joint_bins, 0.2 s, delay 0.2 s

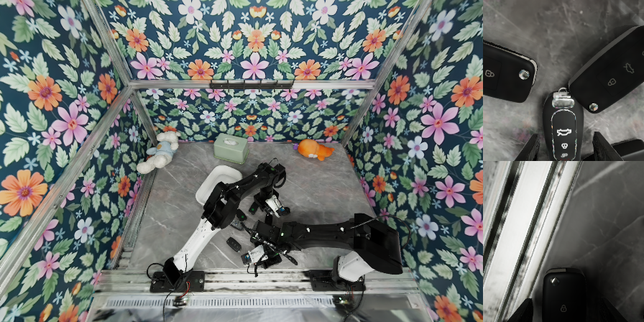R joints 68 91 44 -28 -14 -41, 74 -15 21, -13 32 -94, 93 37 -1, 54. L joints -47 143 125 -74 10 99, 305 -58 21, -15 -8 -99, -57 82 2, 48. Camera -122 67 896, 63 -1 -78, -1 -100 0

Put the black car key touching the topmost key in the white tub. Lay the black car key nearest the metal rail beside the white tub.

128 128 128 128 128 128 146 128 128 128 128 128 128 130
